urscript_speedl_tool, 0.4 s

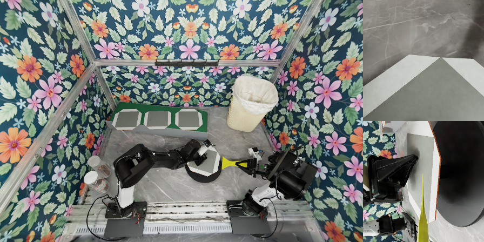R 309 766 334, -86 35 37, 35 94 -7, 7. L 150 809 416, 71 58 41, 50 0 -87, 0. Camera 898, 1 77 64, 100 -1 0

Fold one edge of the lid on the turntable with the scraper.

speedl(in_tool([0.001, -0.001, 0.000, 0.00, 0.00, 0.00]), a=5) # right
rq_move(255) # right
speedl(in_tool([-0.001, -0.002, 0.000, 0.00, 0.00, 0.00]), a=5) # left
rq_move(255) # left
